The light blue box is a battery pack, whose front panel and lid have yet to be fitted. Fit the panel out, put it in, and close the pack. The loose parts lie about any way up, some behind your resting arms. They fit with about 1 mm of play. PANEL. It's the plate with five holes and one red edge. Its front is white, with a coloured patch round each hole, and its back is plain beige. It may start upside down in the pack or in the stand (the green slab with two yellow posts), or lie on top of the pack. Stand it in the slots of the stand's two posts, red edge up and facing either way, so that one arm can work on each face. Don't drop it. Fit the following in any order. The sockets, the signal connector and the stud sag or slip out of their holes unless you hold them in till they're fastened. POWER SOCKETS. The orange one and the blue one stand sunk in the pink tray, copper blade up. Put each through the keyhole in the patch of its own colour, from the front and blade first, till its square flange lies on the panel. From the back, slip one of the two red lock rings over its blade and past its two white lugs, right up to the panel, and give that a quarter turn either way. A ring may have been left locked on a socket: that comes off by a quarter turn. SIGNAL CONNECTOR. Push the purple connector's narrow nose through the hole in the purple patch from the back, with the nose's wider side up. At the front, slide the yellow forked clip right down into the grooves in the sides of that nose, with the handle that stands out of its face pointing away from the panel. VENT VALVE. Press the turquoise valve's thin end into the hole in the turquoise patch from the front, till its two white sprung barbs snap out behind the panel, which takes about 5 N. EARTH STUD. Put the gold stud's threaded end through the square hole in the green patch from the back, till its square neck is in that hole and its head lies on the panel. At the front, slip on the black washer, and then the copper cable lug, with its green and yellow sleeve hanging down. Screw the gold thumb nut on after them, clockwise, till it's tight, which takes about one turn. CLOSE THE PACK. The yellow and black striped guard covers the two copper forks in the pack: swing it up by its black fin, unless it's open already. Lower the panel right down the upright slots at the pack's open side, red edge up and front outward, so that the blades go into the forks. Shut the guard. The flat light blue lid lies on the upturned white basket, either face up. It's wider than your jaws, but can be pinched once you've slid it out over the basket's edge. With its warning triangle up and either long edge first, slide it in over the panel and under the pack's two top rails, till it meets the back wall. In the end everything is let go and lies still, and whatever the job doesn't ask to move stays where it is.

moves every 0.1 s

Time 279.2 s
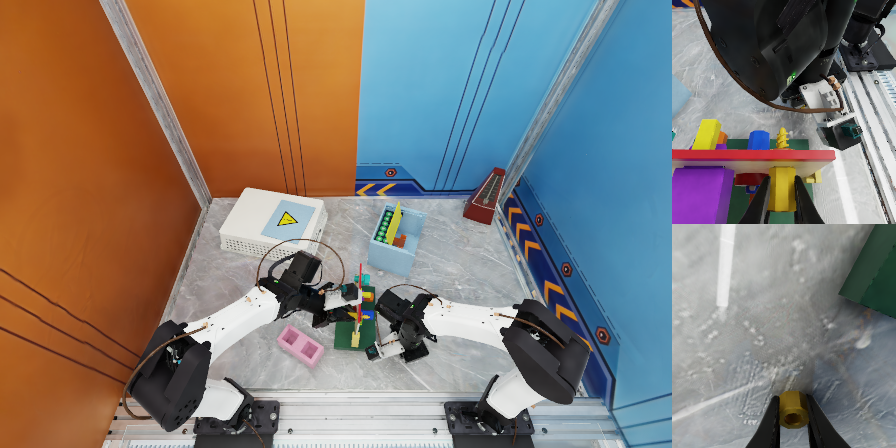C550 R549724321502600498469502595021 L513691332581559494493501400018

R499464501502497502490
R496456503506495506490
R495462503510491509490
R495472503512487511490
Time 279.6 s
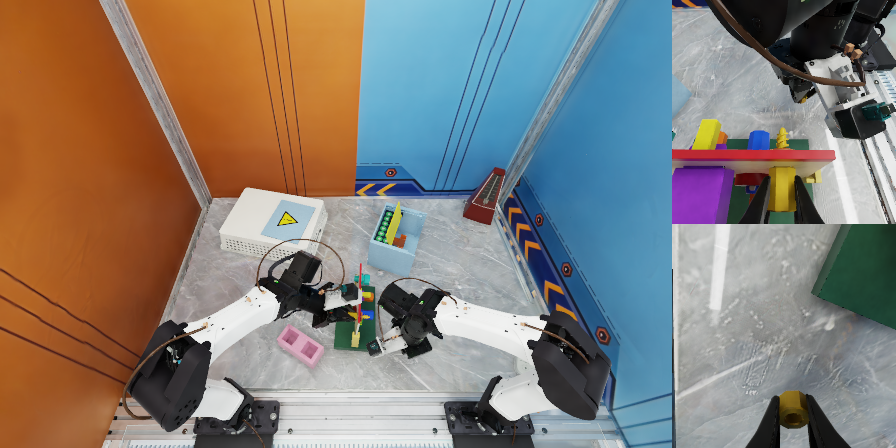C550 R547714322495600505466494594021 L513691332581559494493501400018

R494481503514484512490
R494487504515483512490
R491487507517482514490
R486484511518482515490
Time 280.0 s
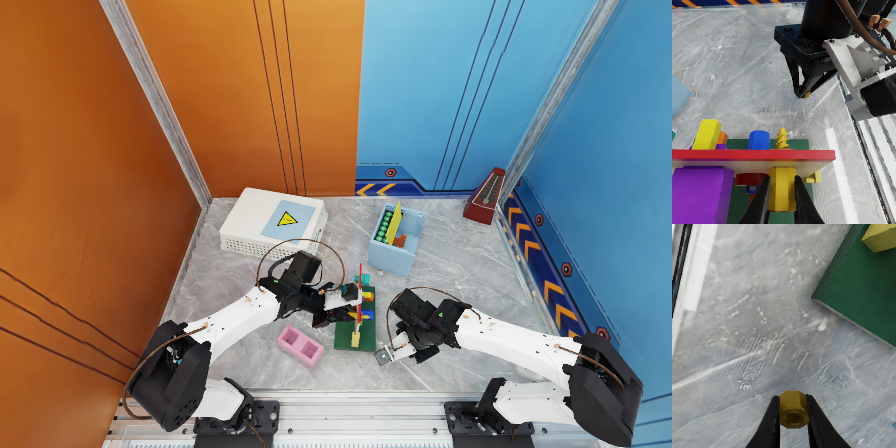C550 R548712322483598514455479587021 L513691332581559494493501400018

R485483512519482516490
R483482513519482517490
R484482512520482518490
R483480512520482518490
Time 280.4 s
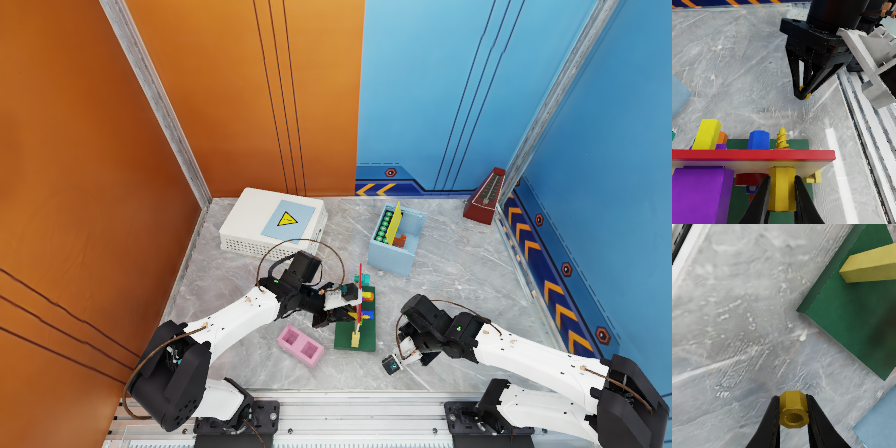C550 R546710322467591524446461574021 L513691332581559494493501400018

R482479513520482518490
R481477513521481519490
R481477513521481519490
R481476512521481519490
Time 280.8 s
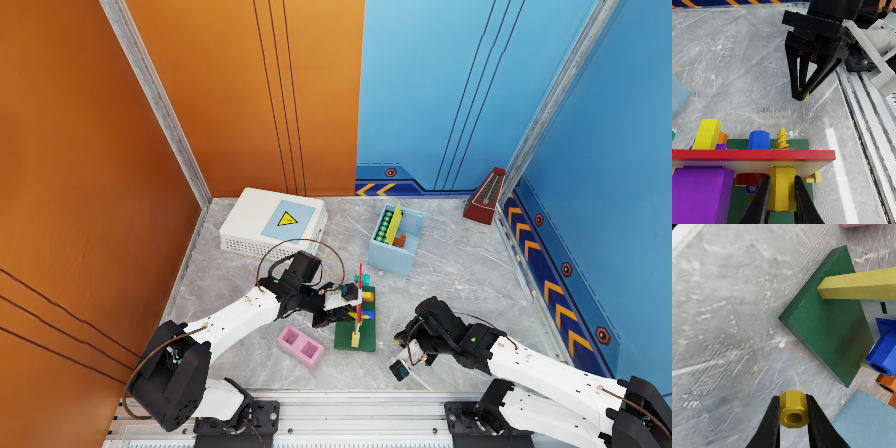C550 R544709324452583530443445561021 L513691332581559494493501400018

R480473512522481519490
R480472511523481520490
R481471511523481520490
R481470510523481520490
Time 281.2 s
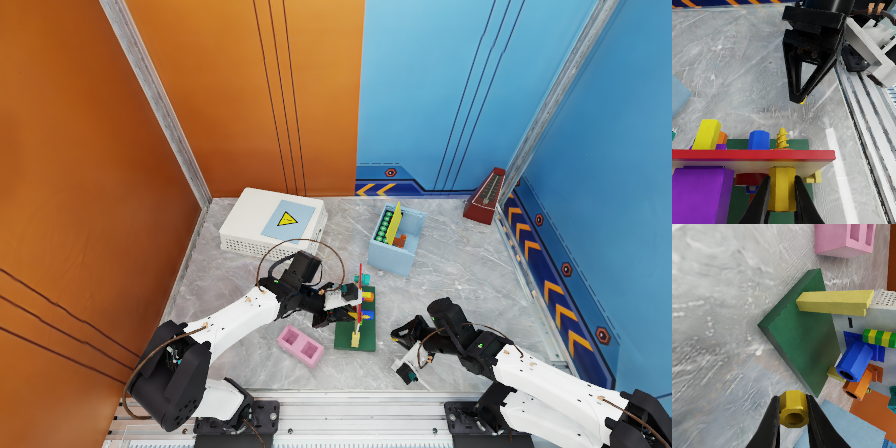C550 R541707326436570532444429543021 L513691332581559494493501400018

R481469510524480520490
R481468509525480520490
R482468508525480520490
R482468507525480520490
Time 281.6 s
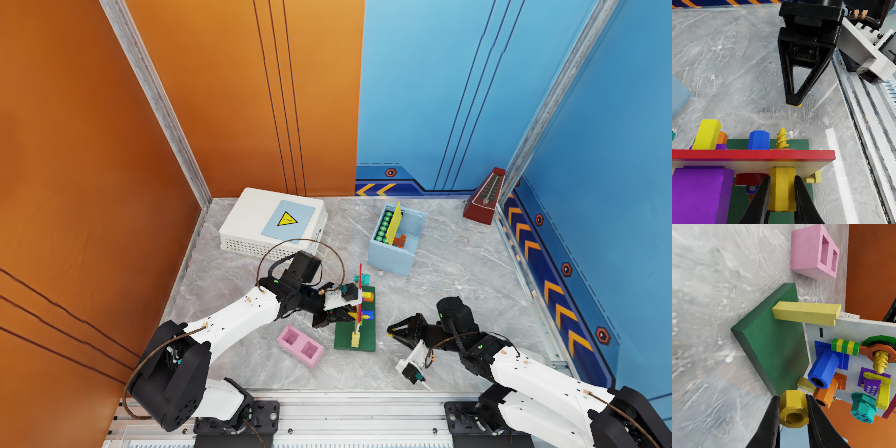C550 R538704328420552530452415522021 L513691332581559494493501400018

R483467507526480521490
R484466506526481521490
R485464506527481521490
R486462505528481522490
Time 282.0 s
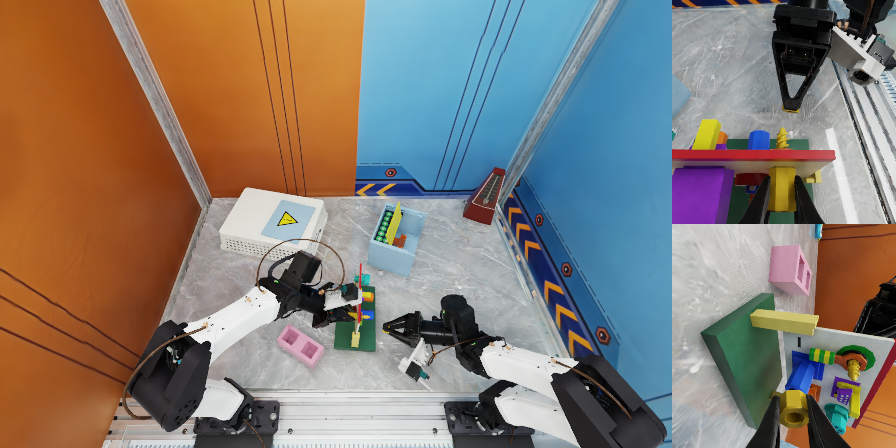C550 R534702329409535522465407504021 L513691332581559494493501400018

R487461505529481522490
R489462504529482521490
R490462503529483520490
R492463502528485518490
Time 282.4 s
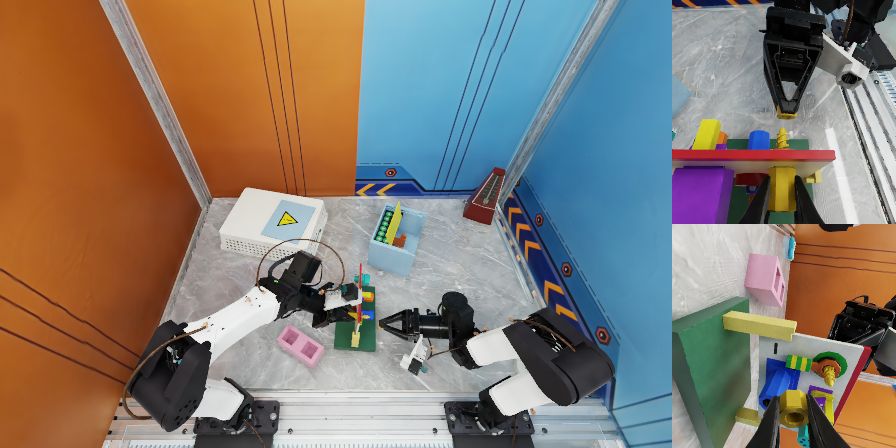C550 R531699331403520513479403488021 L513691332581559494493501400018

R495466502523490514490
R497468503519494511490
R499473503514497508490
R500481504509499505490
